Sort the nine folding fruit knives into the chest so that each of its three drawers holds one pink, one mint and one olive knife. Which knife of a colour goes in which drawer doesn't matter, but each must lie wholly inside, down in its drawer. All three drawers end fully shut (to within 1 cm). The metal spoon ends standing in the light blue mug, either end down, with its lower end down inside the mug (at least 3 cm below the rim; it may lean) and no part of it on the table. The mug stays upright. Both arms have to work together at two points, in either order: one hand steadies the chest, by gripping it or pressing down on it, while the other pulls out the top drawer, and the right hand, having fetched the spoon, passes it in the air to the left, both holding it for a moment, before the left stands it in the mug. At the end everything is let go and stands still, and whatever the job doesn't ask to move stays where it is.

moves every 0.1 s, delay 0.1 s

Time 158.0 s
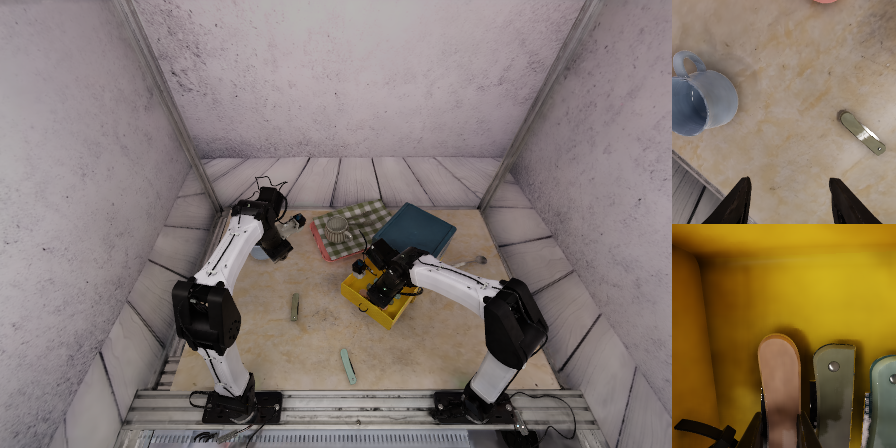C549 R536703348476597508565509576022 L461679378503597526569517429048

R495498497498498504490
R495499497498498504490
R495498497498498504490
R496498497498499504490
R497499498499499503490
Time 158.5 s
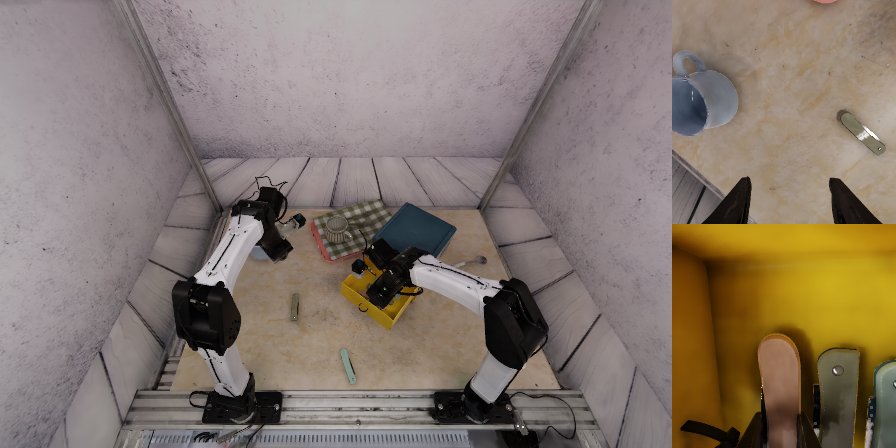C549 R535703348474596507564511576022 L461679378503597526569517429048

R499499499
hold
hold
hold
hold
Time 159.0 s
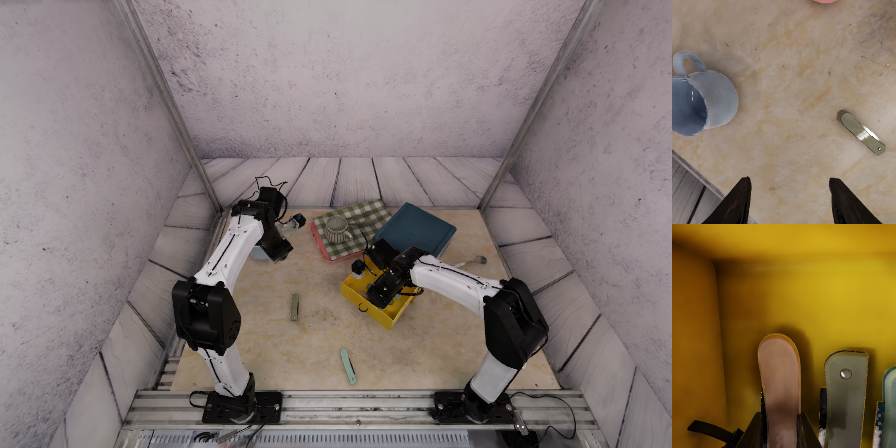C549 R534703347472596506563514577022 L461679378503597526569517429048

hold
hold
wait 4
R500500500500500499514
R500500500500500499508
R500500500500500499506
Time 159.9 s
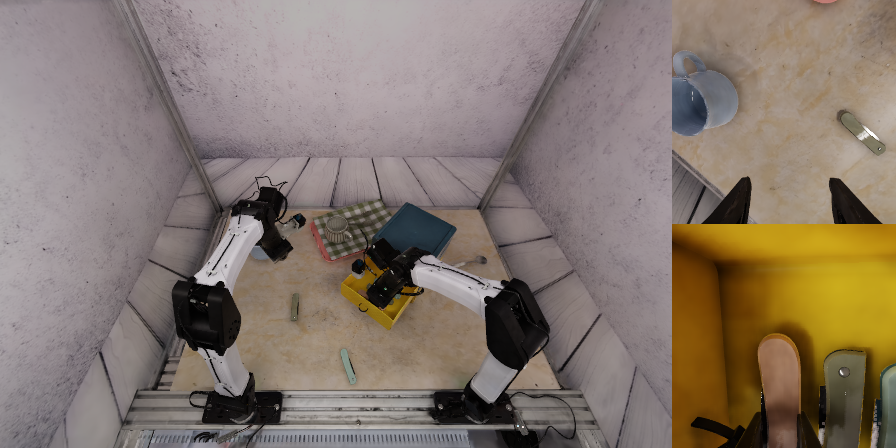C549 R534702347472596506563513577027 L461679378503597526569517429048

hold
hold
hold
hold
R505486494496500497500
R510471487493500494500
